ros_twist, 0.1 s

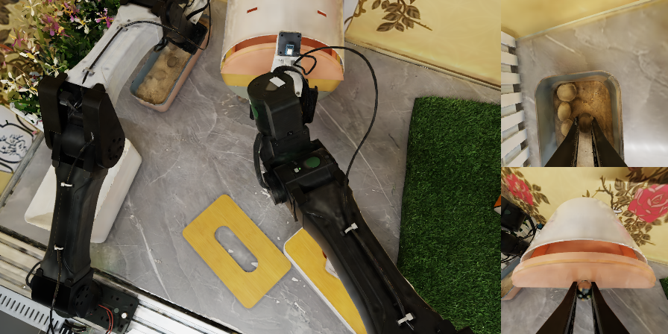R 488 89 209, 87 27 -41, 30 -95 0, 21. L 606 354 35, 43 11 -90, -14 -97 -19, 15. Camera 162 13 742, 27 12 -96, 37 -93 -1

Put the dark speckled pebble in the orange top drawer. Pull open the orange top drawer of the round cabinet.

right_twist: {linear: {x: -0.140, y: -0.042, z: 0.006}, angular: {x: 0.00, y: 0.00, z: 0.00}}
right_gripper: {position: 0.017}
left_twist: {linear: {x: -0.060, y: -0.010, z: 0.077}, angular: {x: -0.03, y: 0.05, z: -0.05}}
left_gripper: {position: 0.011}
